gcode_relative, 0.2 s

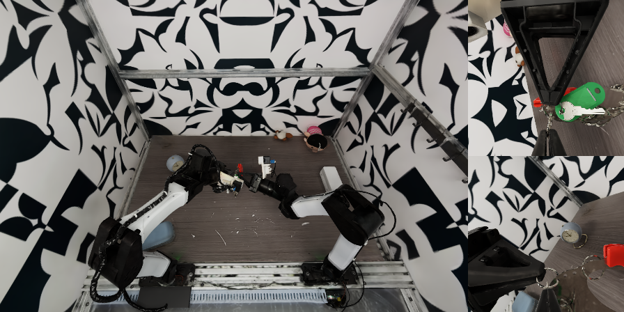R 330 25 201, 48 87 1, 58 -31 -76, 1. L 338 71 212, 54 -63 -56, -55 24 -80, 1. Camera -116 62 885, 62 -1 -78, -1 -100 1

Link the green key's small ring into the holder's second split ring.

T1 G91 G1 X-0.5 Y0.4 Z0.0 A0.0 B0.0 C0.0 S0.0
T2 G91 G1 X0.3 Y-0.1 Z-0.3 A0.0 B0.0 C0.0 S0.0
